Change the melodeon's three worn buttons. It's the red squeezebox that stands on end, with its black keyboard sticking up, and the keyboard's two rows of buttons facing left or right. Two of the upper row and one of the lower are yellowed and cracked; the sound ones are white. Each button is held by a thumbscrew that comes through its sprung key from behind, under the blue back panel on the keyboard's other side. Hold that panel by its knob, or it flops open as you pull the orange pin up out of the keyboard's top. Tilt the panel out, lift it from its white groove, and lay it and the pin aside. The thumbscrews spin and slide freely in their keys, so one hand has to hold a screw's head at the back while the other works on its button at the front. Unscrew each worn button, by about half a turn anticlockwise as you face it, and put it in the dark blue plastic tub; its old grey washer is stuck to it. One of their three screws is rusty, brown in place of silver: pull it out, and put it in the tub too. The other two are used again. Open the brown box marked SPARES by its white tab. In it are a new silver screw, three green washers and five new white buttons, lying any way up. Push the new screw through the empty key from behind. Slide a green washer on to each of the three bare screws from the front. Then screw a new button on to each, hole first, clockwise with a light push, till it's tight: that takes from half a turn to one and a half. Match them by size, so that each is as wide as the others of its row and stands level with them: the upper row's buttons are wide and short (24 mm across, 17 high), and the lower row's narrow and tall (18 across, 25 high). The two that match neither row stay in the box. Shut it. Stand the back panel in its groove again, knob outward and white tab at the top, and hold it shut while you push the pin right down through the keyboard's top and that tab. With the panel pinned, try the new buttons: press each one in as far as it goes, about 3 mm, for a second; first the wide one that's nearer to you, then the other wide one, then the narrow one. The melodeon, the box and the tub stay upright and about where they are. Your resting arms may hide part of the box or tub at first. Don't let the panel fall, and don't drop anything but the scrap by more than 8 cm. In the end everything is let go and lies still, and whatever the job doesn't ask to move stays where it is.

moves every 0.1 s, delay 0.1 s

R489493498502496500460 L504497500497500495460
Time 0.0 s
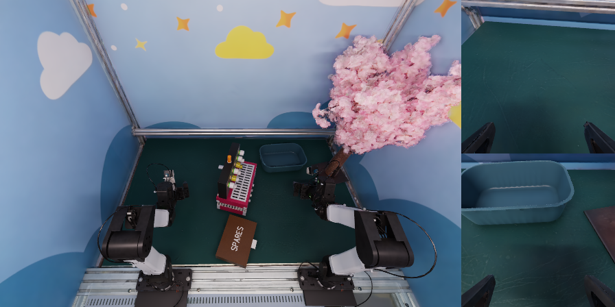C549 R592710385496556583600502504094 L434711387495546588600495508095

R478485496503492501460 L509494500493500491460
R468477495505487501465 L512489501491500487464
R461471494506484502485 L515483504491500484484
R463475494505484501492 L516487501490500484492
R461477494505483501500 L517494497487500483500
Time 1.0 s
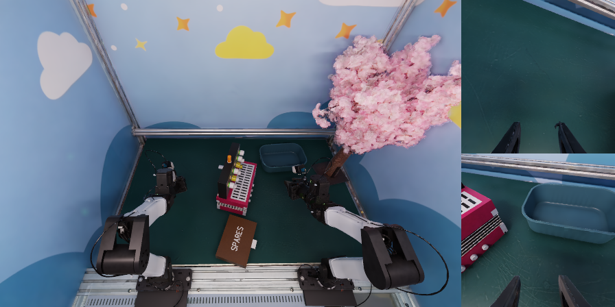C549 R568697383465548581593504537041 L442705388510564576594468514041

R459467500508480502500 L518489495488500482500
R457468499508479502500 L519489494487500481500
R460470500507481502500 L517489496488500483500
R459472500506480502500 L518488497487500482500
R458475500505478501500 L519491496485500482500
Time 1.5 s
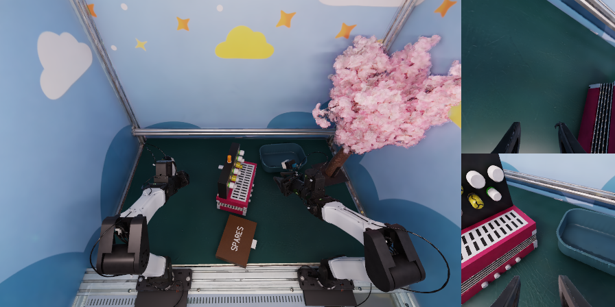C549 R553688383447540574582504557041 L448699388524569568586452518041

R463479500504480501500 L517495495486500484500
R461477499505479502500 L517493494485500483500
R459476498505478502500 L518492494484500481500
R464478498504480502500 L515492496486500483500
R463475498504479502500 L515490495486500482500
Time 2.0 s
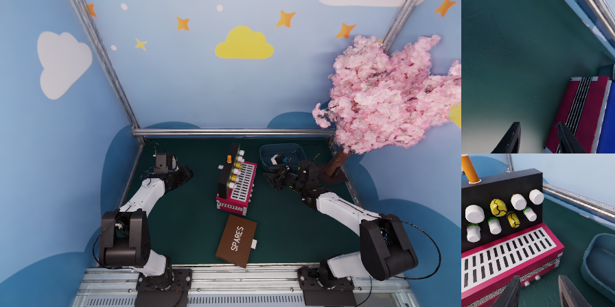C549 R539681385429536561566503575041 L455696389538572558576440525041

R462474497504478503500 L516490494485499481500
R465477497503480503500 L514491495487499483500
R464476496502479503500 L515489496486499483500
R464474495501478503500 L515489495485499482500
R468475495502480503500 L513489496487499483500
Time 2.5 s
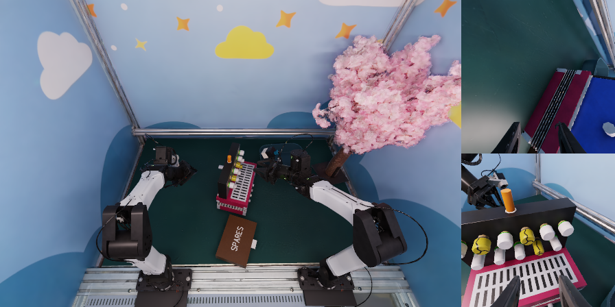C549 R528673386417532546550502587041 L460693388550572549565432533041

R468475494501481503500 L515487495485500481500
R469477492500481503500 L518485495483500479500
R470485496499486502500 L521482497482500477500
R473494497499490501500 L522481495481500475500
R479502497499494500500 L522481493480499474500
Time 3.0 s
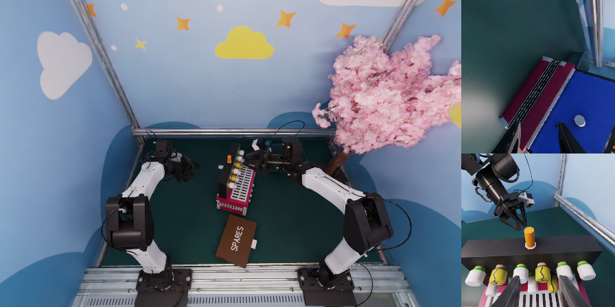C549 R515665387408527529531502595041 L467687389566565537548425545041

R482503500499496500500 L522481493479499474500
R488499501 L522480494479499474500
R492494502 L522478495480500474500
R495493502 L521481495482500477500
R495492502 L521483496484501479500
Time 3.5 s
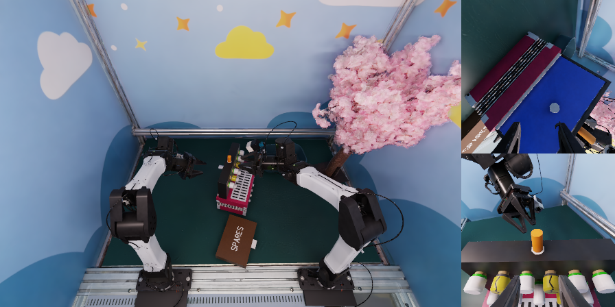C549 R512667387408529526528504596041 L473683388580553528529425559041

R495493502 L516487496488501485500
R495493502 L514491499492501490500
R496495501 L515494500495501493500
R498498500 L515496502497501495500
L513499501497501496500
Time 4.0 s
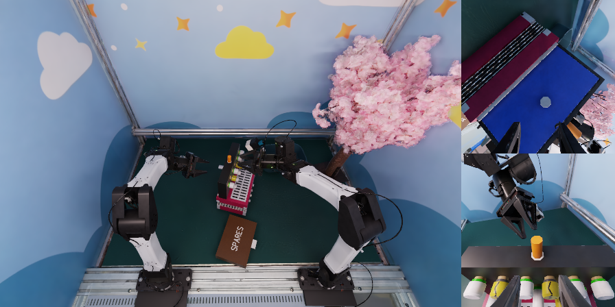C549 R511666387408528526528503596041 L478680388586545524520428566041

L511501501497501496500
L511504500496500497500
L511506500496500497500
L509506498496501497500
L506505499496501498500
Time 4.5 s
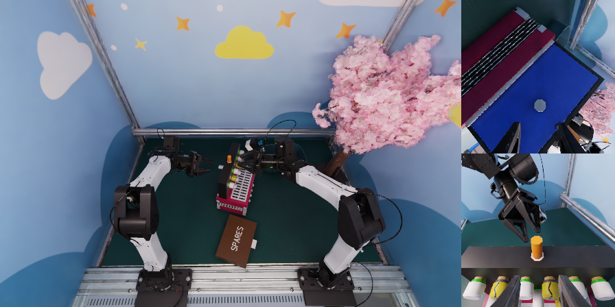C549 R511666387408528526528503596041 L481680389587544524519427566041

L503504499496500498500
L503504498496500498500
L503503498496501498500
L503504497496501498500
L503503497497501498500
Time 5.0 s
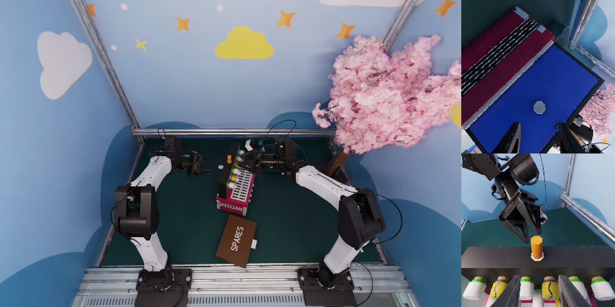C549 R511666387408528526528503596041 L481681389587544524518428567041

L503501496497501498500
L502500497
L501500497
L500501498
hold
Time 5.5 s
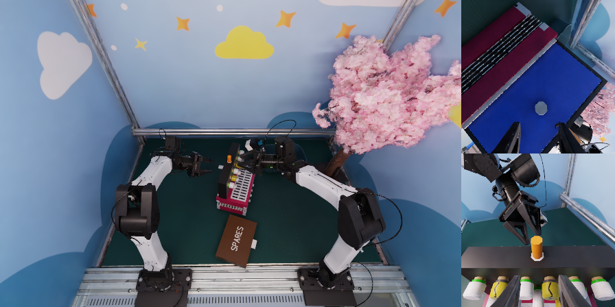C549 R511666387408528526528503596041 L482681389588543522517428568041

hold
hold
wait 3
R498499500 L502500500
R496498500501500500500 L504501500
R492495500502500501500 L510501499
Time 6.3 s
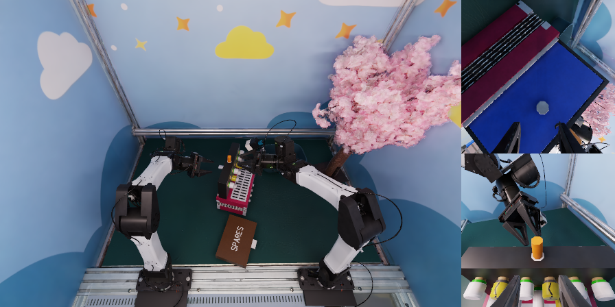C549 R510665387407527526527503596041 L482681388588543521517430569041

R489494500 L514500500502500499500
R486495502503501501500 L517500503503500499500
R486497505503502501500 L516499506505499500500
R491499507503503500500 L510496508505499500500
R492501509502503500500 L508497509505498501500
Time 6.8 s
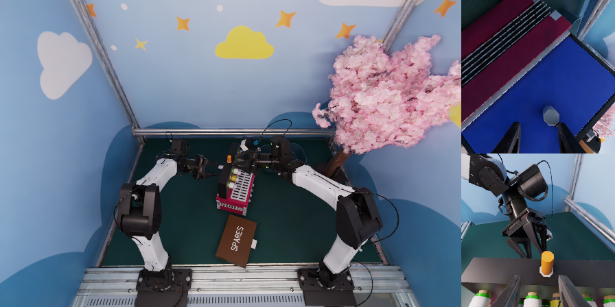C549 R505664386406526523525502597041 L489684387589541518517431570041

R493500509502503500500 L506499509505498501500
R492500509502503500500 L508501508504498502500
R492501508502503500500 L507502508504498502500
R493501508502503500500 L506502509504498502500
R493501508502503500500 L506504509503498502500
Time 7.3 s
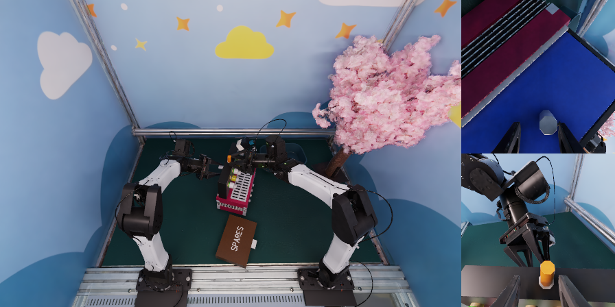C549 R501665387407527524525502597041 L492684387589541519517430569041

R493501508502503500500 L506505509503498502500
R496500507502503501500 L504503508503498502500
R498499506502503501500 L501501508504498502500
R500499506502503501500 L499500508504497502500
R501499505502503500500 L499500507504498502500
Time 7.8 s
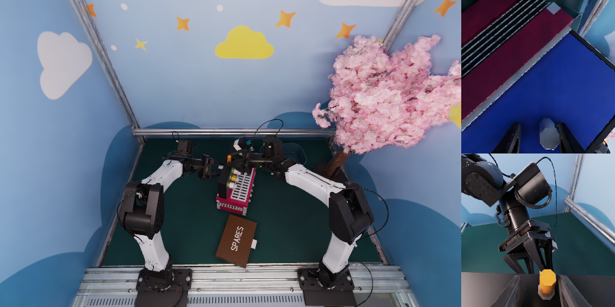C549 R499665388407526524526502597041 L494685388589541519517430569041

R501500505 L499500506503498502500
R501500504 L499499506504498502500
R501500504 L500499506503498501500
R500501502 L500498504
L500499502
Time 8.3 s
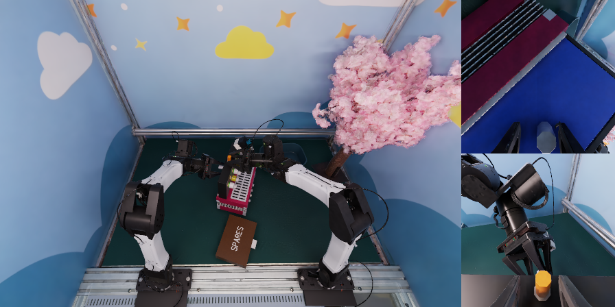C549 R500665389407526527528500596041 L493685390588541522517429568041

hold
R500502500
R501502500
R501503499
R501503499
R500503499
R501502499 L500498499
R501502499
R500502499
R500502499
R500502499
R500502499
hold
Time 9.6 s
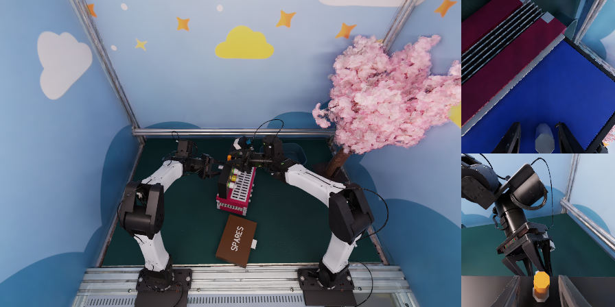C549 R500665389407526527528500596041 L493685390588542522517429568041

hold
hold
hold
R500500500500499500460 L500499499500500500460
R500501500500499500460 L500499499500500500460
R500501500500499500483 L500500499500501500482
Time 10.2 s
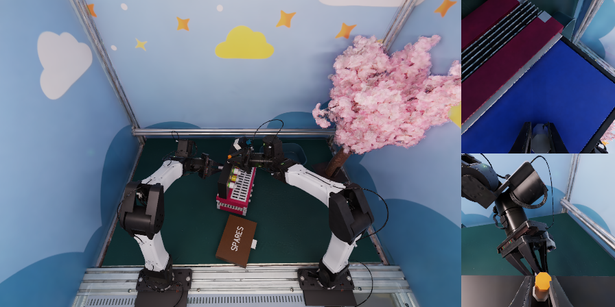C549 R500665389407526527528500596016 L494684390588541523516428567017

R500501500499499500488 L500503497498501501485
R500501500499499500488 L500502498498501500485
R500501500499500500488 L500502498499501500485
L501501498
L501501498
L501501498
L501501498
L501501498
L501501498
L501501498
L501501498
L501501498
L501501498
R500499500 L501501498
R500497500 L501501498
R500494500 L501501498
R500491500 L501501498
R500487500 L501501498
R500484500 L501501498
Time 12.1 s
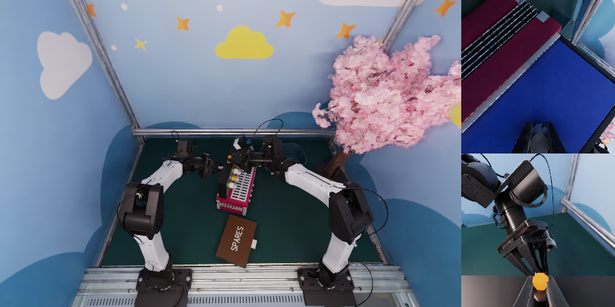C549 R500665389407527527528501596014 L494684390588541523516427567016

R500477499 L501501498
R501471499 L501501498
R501468499503500502490 L501501498
R501464499505500503490 L501501498
R501464499506499504490 L501501499
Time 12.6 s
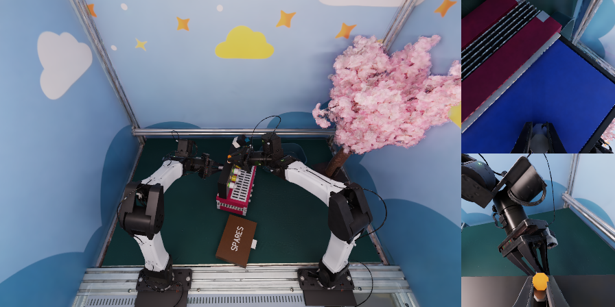C549 R499665389408531526528505596014 L494684390588541523516427567016

R501465498507499504490 L501501499
R501469497507499504490 L501501499
R501472497507500504490 L501501499
R501472498507500504490 L501501499
R501472498507500504490
R501473498507500504490 L501501499
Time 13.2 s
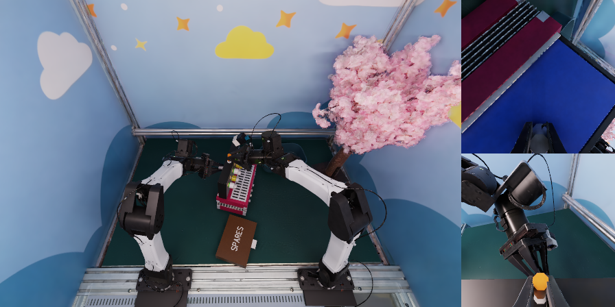C549 R499662389408531525528505596014 L494684390588541523516427567016

R501475498506500504490 L501501499
R501480499505500503490 L501501499
R500491501503501501490
R500501502
R500507502
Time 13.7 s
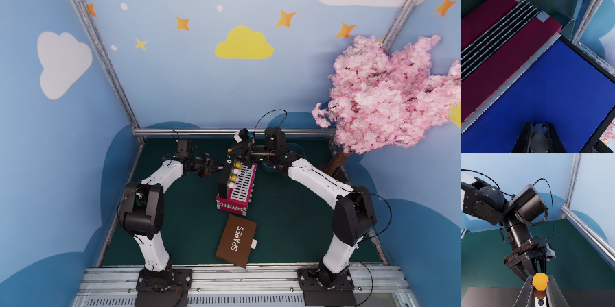C549 R499654389407525526527500596014 L494684390588541523516427567016

R500507502 L501501499
R500507502
R500507502
R500507502 L501501499
R500507501
R499506501
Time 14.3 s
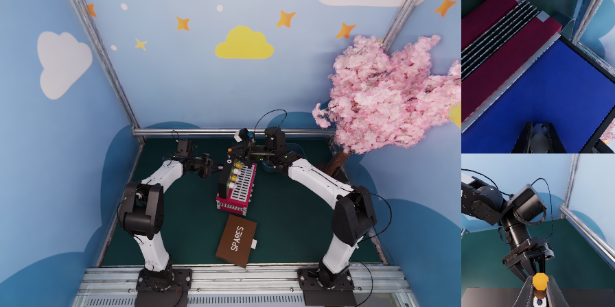C549 R500654389407525527528499596014 L494684390588541523516427567016

R499506500 L501501499
R499506500 L501501499
R499506500 L501501499
R499506500
R499506500
R499505500 L501501499
R500505500 L501501499
R500505500
R500504500
R500503500
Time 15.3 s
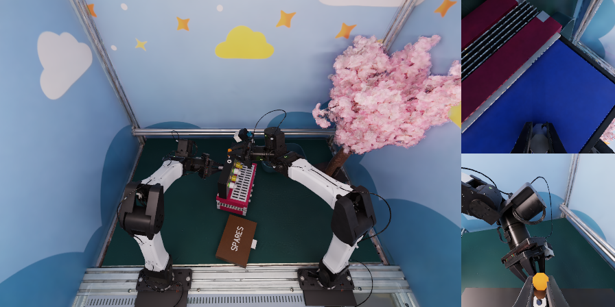C549 R500655389407526527528500596014 L494684390588541523516427567016

R500502500 L501501499
L501501499
L501501499
L501501499
hold
R501499499 L500502499499500498490
R501499499499500499490 L499502499498500496490
R503498498498500498490 L496503500497500491490
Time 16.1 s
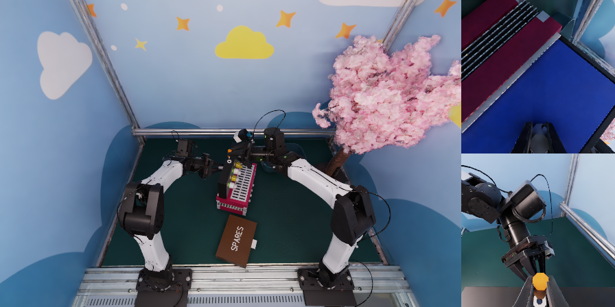C549 R500656389407527527528501596014 L494684390588541523516427567016

R504496497498500497490 L494504500495501486490
R505492497498501496490 L494505499493501483490
R506487497499501495490 L494505499493502481490
R507483497499502494490 L494505500493502480490
R508483496499503493490 L494505500493502480490
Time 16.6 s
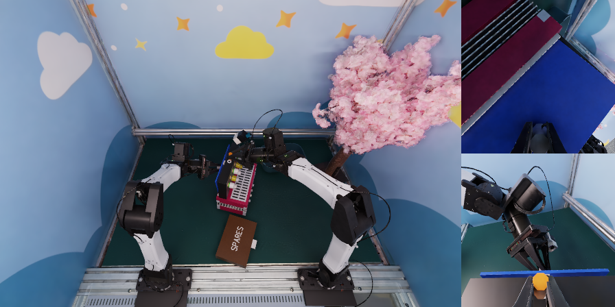C549 R501658388409534525528506596014 L492685391593530522506428569016

R510486494498503491490 L495499499493502484490
R512488492497504490490 L497493499495502488490
R515490490496504488490 L498485499496502492490
R517492488495505486490 L499479499496502494490
R521496485494506484490 L496476499497502494490
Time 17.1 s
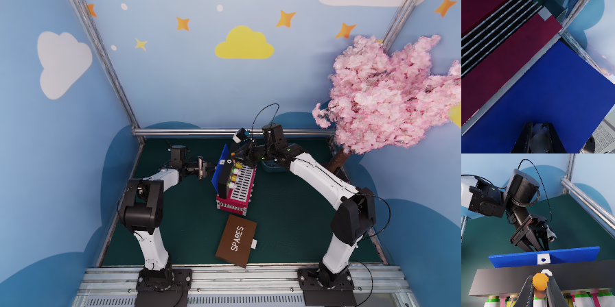C549 R505658386416549525534509594014 L490685391596519522498430572016

R523501483493506482490 L494474500497503494490
R528508482492507479490 L489476501498503494490
R531511481492508478490 L485478502499503495490
R534516481491508477490 L484483502500502495490
R535521480491509477490 L484488503502502496490
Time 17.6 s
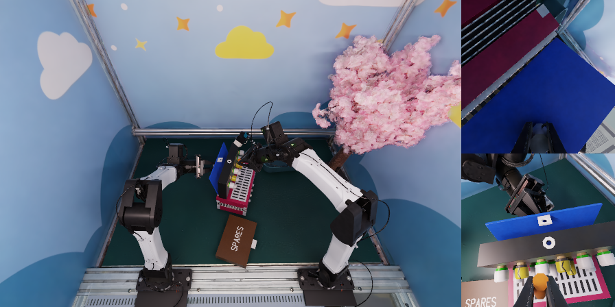C549 R512663381431568524542511590014 L487682391596519520497435576016

R537523481491509477490 L489491505504501497490
R537524482492509478490 L493490507506501498490
R529516486494507483490 L495491508506501498490
R530519486494507484490 L496491508506500498490
R531523485493507484490 L496491509506500498490
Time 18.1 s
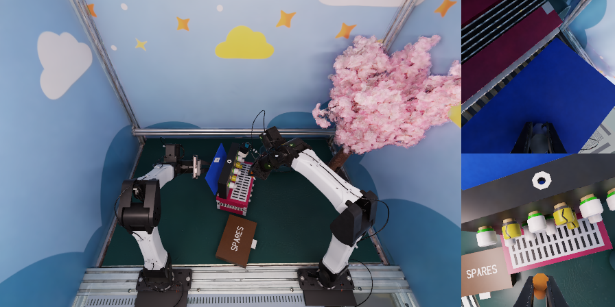C549 R523673375454586520553509584014 L485682390597518518497437578016

R529521486493507486490 L496492509506500498490
R530520486493507485490 L496492509506500499490
R532521487493508485490 L497494507505499499490
R531521488493507486490 L499495504504500499490
R534525487492508485490 L500497502
